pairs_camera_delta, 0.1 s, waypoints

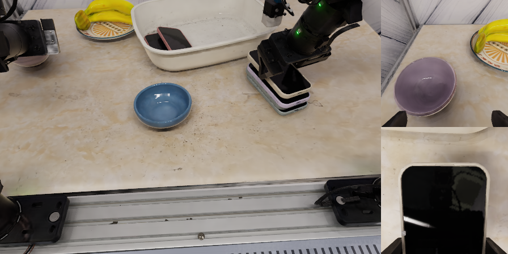R 192 -126 553, -13 34 93, 92 -30 24, 76. L -359 -200 569, -24 -37 90, 97 -13 20, 87. Camera 410, -2 -65 -76

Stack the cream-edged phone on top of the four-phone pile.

R: position x=+3 y=+3 z=-2 rotation rx=-0.9 ry=+0.2 rz=-0.2 grip=-14 | L: position x=+0 y=+0 z=+0
